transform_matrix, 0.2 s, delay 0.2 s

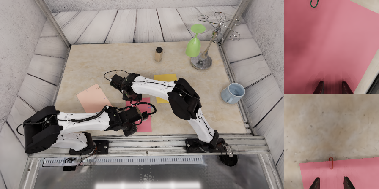R 273 69 43, 25 -2 -97, -7 -100 0, 33. L 107 74 15, 16 -25 -96, -91 -42 -4, 22. Camera -122 9 825, 47 1 -88, -1 -100 -2
right matrix: 0.965 -0.071 0.253 0.273 -0.068 -0.997 -0.022 0.069 0.254 0.004 -0.967 0.043; gripper: 0.033
left matrix: 0.393 -0.906 0.157 0.107 -0.872 -0.421 -0.249 0.074 0.291 -0.039 -0.956 0.015; gripper: 0.022

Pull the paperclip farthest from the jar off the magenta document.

right matrix: 0.966 -0.056 0.253 0.276 -0.051 -0.998 -0.028 0.067 0.255 0.014 -0.967 0.022; gripper: 0.034
left matrix: 0.381 -0.917 0.117 0.098 -0.890 -0.398 -0.224 0.080 0.252 -0.019 -0.968 -0.001
